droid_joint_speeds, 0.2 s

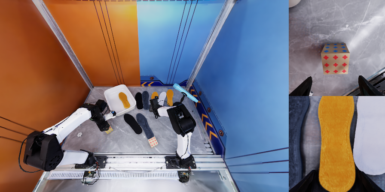R joints 23 116 61 2 17 22, 448 -167 14, 65 -5 -76, -8 -100 0, 68. L joints -13 83 58 -66 0 37, 227 250 97, -1 0 -100, -76 -65 0, 79. Camera -61 -64 788, 65 0 -76, 0 -100 -1

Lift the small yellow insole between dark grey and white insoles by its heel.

[0.00, -0.19, 0.00, -0.02, 0.02, 0.00, 0.27, 0.00, 0.00, 0.00, 0.00, 0.00, 0.00, 0.13]
